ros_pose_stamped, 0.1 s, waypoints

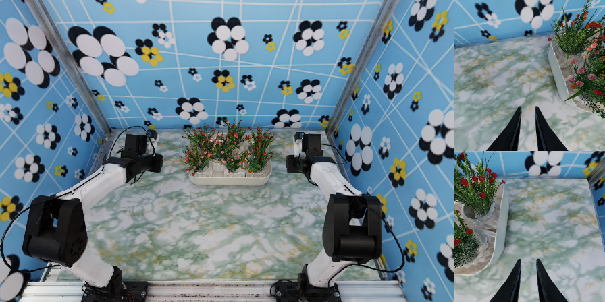R 435 -316 135, 62 3 -78, 3 -100 -2, 23. L 439 227 152, 68 -12 -73, -17 -98 0, 23. Camera -121 -57 882, 64 1 -77, 1 -100 -1
right_pose: {position: {x: 0.4349, y: -0.3160, z: 0.1347}, orientation: {x: -0.944, y: -0.011, z: -0.330, w: 0.012}}
right_gripper: {position: 0.0227}
left_pose: {position: {x: 0.4390, y: 0.2270, z: 0.1521}, orientation: {x: 0.926, y: -0.082, z: 0.367, w: 0.030}}
left_gripper: {position: 0.0228}

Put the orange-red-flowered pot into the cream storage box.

right_pose: {position: {x: 0.4452, y: -0.3297, z: 0.1515}, orientation: {x: -0.928, y: 0.026, z: -0.371, w: -0.010}}
right_gripper: {position: 0.0237}
left_pose: {position: {x: 0.4387, y: 0.2271, z: 0.1522}, orientation: {x: 0.926, y: -0.081, z: 0.366, w: 0.033}}
left_gripper: {position: 0.0237}
